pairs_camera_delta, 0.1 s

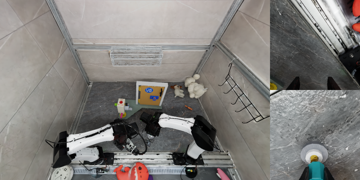R 123 331 831, -2 65 76, -93 -30 23, 23. L -75 346 713, -1 64 77, -63 59 -50, 40. Camera 901, 0 -64 -77

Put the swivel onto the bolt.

R: position x=+1 y=+7 z=+10 rotation rx=-0.3 ry=+0.6 rz=+0.1 grip=-23 | L: position x=+0 y=+0 z=+0 grip=+1
